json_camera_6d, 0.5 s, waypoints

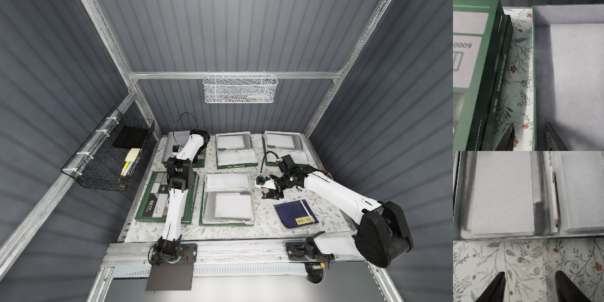R 185 207 708, -58 51 63, 2 -77 64, 50. L -252 65 872, -64 54 55, -8 -76 65, 29. Camera 798, -1 -63 -78
{"right": {"position": [0.185, 0.207, 0.708], "rotation": [-0.812, -0.387, -0.437, 0.020, -0.766, 0.643], "gripper": 0.050}, "left": {"position": [-0.252, 0.065, 0.872], "rotation": [-0.768, -0.369, -0.524, -0.076, -0.759, 0.646], "gripper": 0.029}}

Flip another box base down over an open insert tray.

{"right": {"position": [0.185, 0.207, 0.708], "rotation": [-0.812, -0.387, -0.437, 0.020, -0.766, 0.642], "gripper": 0.050}, "left": {"position": [-0.254, 0.069, 0.866], "rotation": [-0.762, -0.391, -0.517, -0.076, -0.738, 0.671], "gripper": 0.030}}
